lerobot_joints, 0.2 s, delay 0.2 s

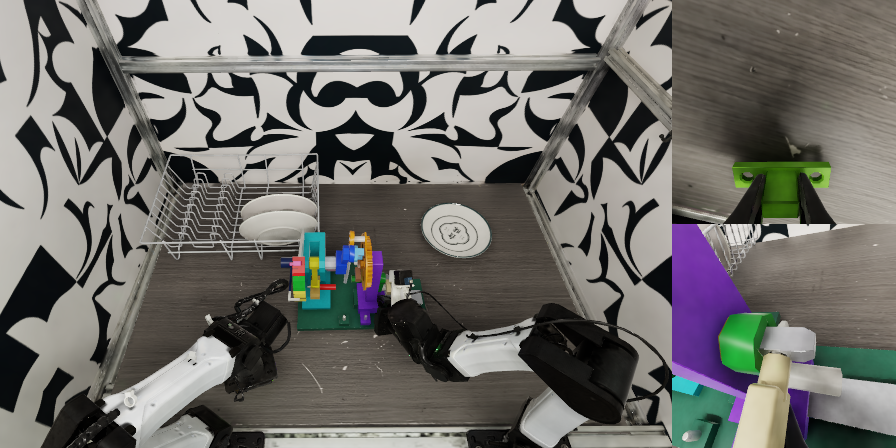R joints 51 95 30 32 26 32, 303 -50 68, 82 31 -49, 21 -95 -24, 2. L joints -30 63 30 -52 -5 -49, 136 236 31, 9 4 -100, 31 -95 -1, 22. Camera -125 73 887, 63 -2 -78, -1 -100 1
{"right_j1.pos": 51.2, "right_j2.pos": 94.5, "right_j3.pos": 29.7, "right_j4.pos": 31.9, "right_j5.pos": 26.3, "right_j6.pos": 32.1, "right_grip.pos": 3, "left_j1.pos": -30.4, "left_j2.pos": 62.7, "left_j3.pos": 30.2, "left_j4.pos": -52.5, "left_j5.pos": -4.9, "left_j6.pos": -49.2, "left_grip.pos": 24}

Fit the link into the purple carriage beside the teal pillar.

{"right_j1.pos": 66.3, "right_j2.pos": 85.8, "right_j3.pos": 21.6, "right_j4.pos": 29.5, "right_j5.pos": 39.9, "right_j6.pos": 33.9, "right_grip.pos": 21, "left_j1.pos": -38.4, "left_j2.pos": 66.4, "left_j3.pos": 35.6, "left_j4.pos": -53.9, "left_j5.pos": -7.2, "left_j6.pos": -67.2, "left_grip.pos": 9}
